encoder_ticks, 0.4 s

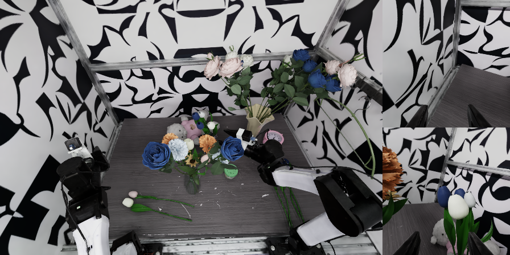R joints 21 91 37 66 -37 -7, 356 -63 278, 53 83 16, 79 -55 25, 50. L joints 27 43 45 -13 0 0, 279 436 325, 88 41 -23, 43 -91 0, 41. Camera -75 68 824, 67 0 -74, -4 -100 -3
2281,3080,2469,2793,1625,1963,50,2350,2535,2557,1902,2048,2050,41

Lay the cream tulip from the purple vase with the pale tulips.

2272,3070,2527,2682,1653,1918,51,2350,2535,2557,1902,2048,2050,40
